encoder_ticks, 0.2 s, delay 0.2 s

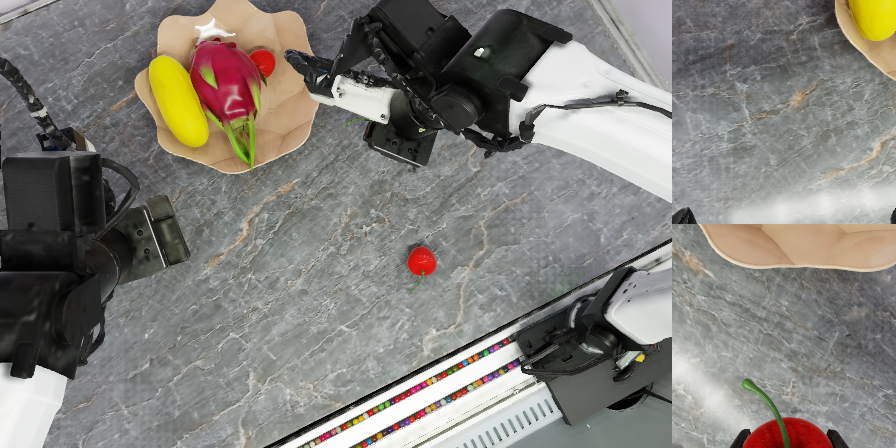R joints 23 93 73 -52 -3 -23, 329 -155 125, 26 17 -95, 71 -70 7, 35. L joints -27 89 75 -53 -8 -17, 334 158 162, 39 -6 -92, -16 -99 0, 93. Camera 145 4 747, 17 -9 -98, -45 -89 1
2312,3110,2878,1458,2017,1789,35,1743,3063,2904,1445,1959,1857,93

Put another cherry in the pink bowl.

2315,3349,3176,1454,2000,1760,0,1743,3063,2904,1445,1959,1857,93
